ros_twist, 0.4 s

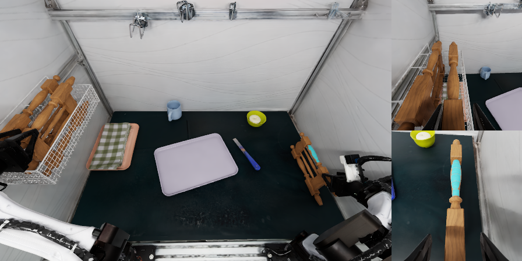R 237 -484 154, 78 3 -63, 6 -100 2, 58. L 213 469 464, 98 -3 -19, -3 -100 -2, 38. Camera -58 59 795, 64 -1 -77, -2 -100 0

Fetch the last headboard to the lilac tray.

right_twist: {linear: {x: 0.008, y: 0.000, z: -0.016}, angular: {x: 0.00, y: 0.00, z: 0.00}}
right_gripper: {position: 0.058}
left_twist: {linear: {x: -0.006, y: -0.002, z: 0.031}, angular: {x: 0.05, y: -0.05, z: -0.01}}
left_gripper: {position: 0.038}
